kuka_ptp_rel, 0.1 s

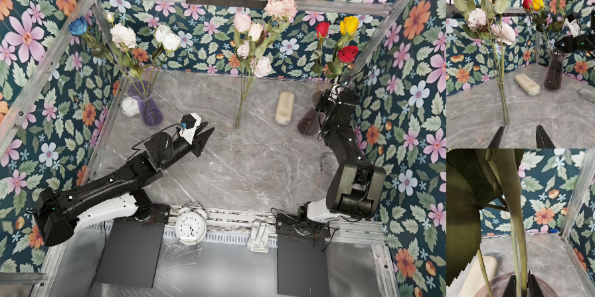R joints -9 84 52 17 -5 0, 461 -367 246, 96 -8 -26, -8 -100 -1, 11. L joints -47 46 29 14 -6 -1, 236 71 284, 74 -66 -7, -67 -75 0, 29. Camera -183 -6 946, 46 3 -89, 8 -100 1

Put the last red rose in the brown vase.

R: PTP_REL {A1 0.03, A2 -1.08, A3 -0.78, A4 -0.53, A5 -0.03, A6 -0.21}
R: GRIP(30.7)
L: GRIP(30.0)
